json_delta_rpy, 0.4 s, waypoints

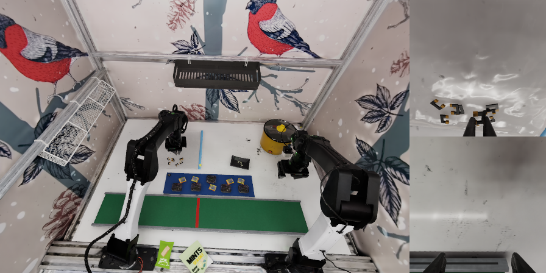R 329 -343 79, 0 0 -100, 0 -100 0, 64. L 463 184 45, -1 0 -100, 16 -99 0, 10. Camera -82 29 809, 66 2 -75, 4 -100 1

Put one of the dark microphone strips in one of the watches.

{"right": {"position": {"x": 0.1, "y": 0.2, "z": 0.0}, "grip": 0.70}, "left": {"position": {"x": -2.6, "y": -3.9, "z": 18.8}, "rotation": {"roll": 0.0, "pitch": 0.1, "yaw": -0.4}, "grip": 0.04}}
